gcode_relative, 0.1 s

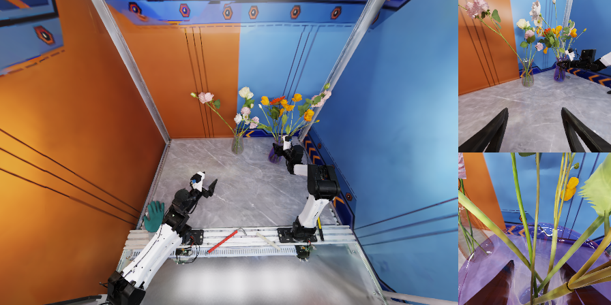R 531 -293 167, 96 26 -13, 26 -96 -2, 69. L 236 161 233, 84 -55 -3, -55 -84 0, 79. Camera -133 59 878, 64 -1 -77, -2 -100 -1

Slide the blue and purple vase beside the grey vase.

T1 G91 G1 X0.1 Y0.0 Z-3.0 A0.0 B0.0 C0.0 S27.3
T2 G91 G1 X0.0 Y0.0 Z0.0 A0.0 B0.0 C0.0 S80.2
